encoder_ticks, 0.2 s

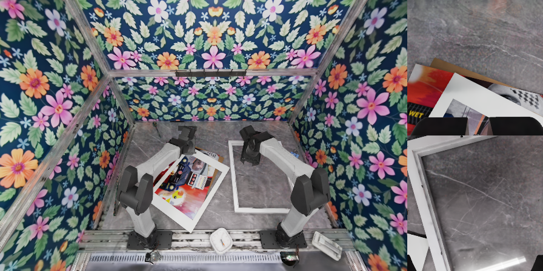R joints 23 101 85 -60 13 38, 328 -180 121, 31 -12 -94, -29 -96 2, 40. L joints -25 104 80 -29 -10 -18, 411 127 113, 62 -11 -78, -10 -99 6, 0. Camera -103 47 903, 63 1 -78, 0 -100 -1
2306,3200,3020,1366,2195,2477,40,1759,3227,2960,1722,1940,1848,0

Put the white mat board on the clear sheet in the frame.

2447,3244,3036,1345,2286,2725,40,1871,3162,2842,1767,2047,2013,0
